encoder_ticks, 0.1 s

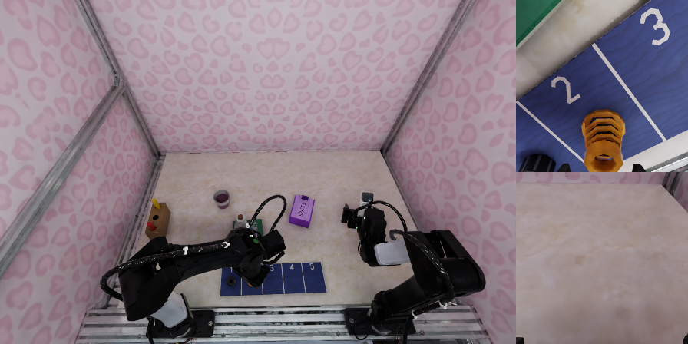R joints 2 90 16 52 13 0, 367 -328 80, 90 -20 -38, -17 -98 10, 92. L joints -60 89 54 -55 0 -25, 123 88 57, -2 1 -100, -57 -82 0, 38. Camera -115 61 884, 64 0 -77, -1 -100 -1
2070,3077,2231,2637,2201,2045,92,1367,3064,2659,1425,2051,1769,38

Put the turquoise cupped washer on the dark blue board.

2070,3077,2231,2637,2201,2045,92,1421,3047,2783,1291,2050,1805,50
